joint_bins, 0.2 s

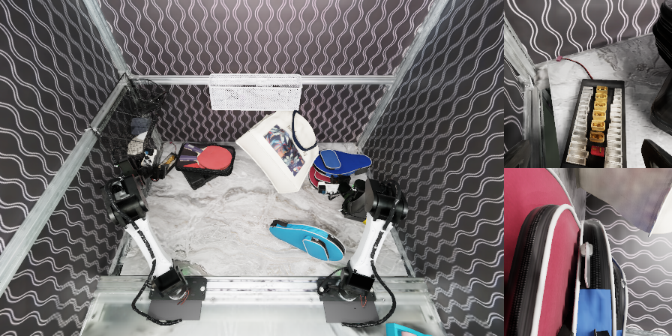R joints -16 126 45 71 -32 -96, 492 -355 50, 95 28 -16, 16 4 99, 11. L joints 31 131 82 15 40 29, 542 509 65, 88 -21 -43, -28 -95 -11, 92. Camera -123 38 883, 62 0 -79, 0 -100 0

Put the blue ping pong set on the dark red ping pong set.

128 116 114 130 128 128 0 129 115 105 134 127 130 251
